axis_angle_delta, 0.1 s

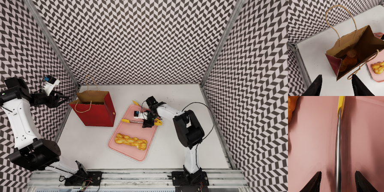R 335 -42 33, 2 49 -87, 100 -7 -2, 59. L 339 390 336, 66 -41 -63, -53 -85 -1, 49. Camera -104 -58 878, 63 1 -78, 0 -100 -2

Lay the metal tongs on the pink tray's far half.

right position: -0.4 -0.2 1.3; rotation: -0.40 0.81 0.44 0.5; gripper: 6.0
left position: 0.0 0.0 0.0; rotation: -0.83 0.56 -0.05 0.1; gripper: 5.0
